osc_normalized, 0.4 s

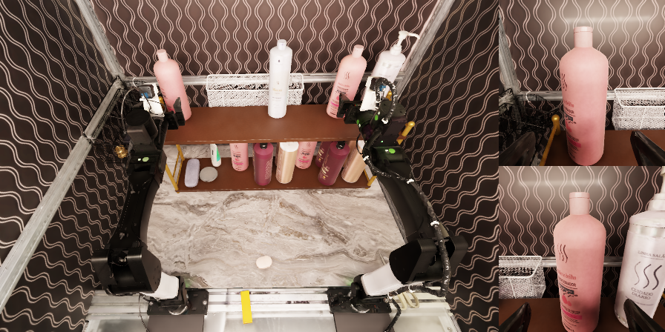R 496 -285 480, 100 2 8, 2 -100 0, 92. L 482 322 481, 100 2 9, 2 -100 -1, 91. Camera -122 51 907, 63 1 -78, -1 -100 -2

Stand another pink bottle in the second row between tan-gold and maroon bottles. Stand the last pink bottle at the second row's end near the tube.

[0.055, -0.002, 0.012, -0.001, -0.002, 0.002, -1.00, 0.076, 0.003, 0.022, 0.001, 0.007, 0.006, -1.00]
